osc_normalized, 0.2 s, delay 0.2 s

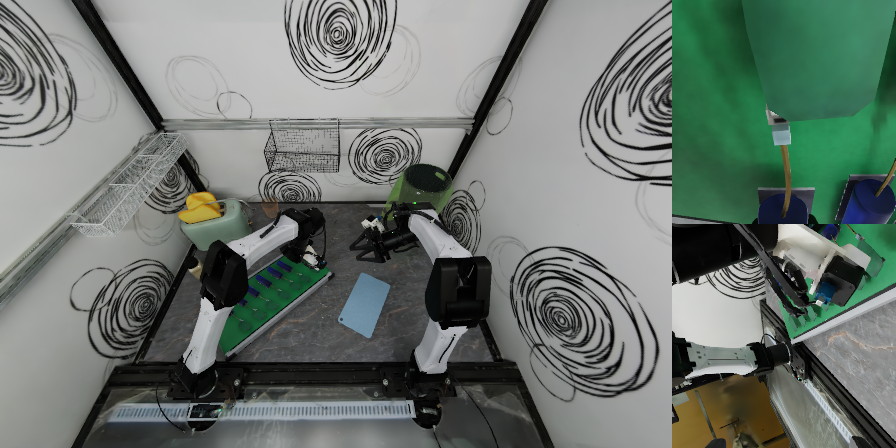R 310 -138 231, -13 90 -41, -4 -42 -91, 57. L 389 79 74, 12 22 -97, -87 50 1, 19. Camera -55 -71 801, 64 0 -77, 0 -100 0

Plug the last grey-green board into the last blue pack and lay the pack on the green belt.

[0.000, 0.000, 0.000, 0.000, 0.000, 0.000, -0.27, 0.002, 0.000, -0.001, 0.001, 0.003, -0.004, 0.34]
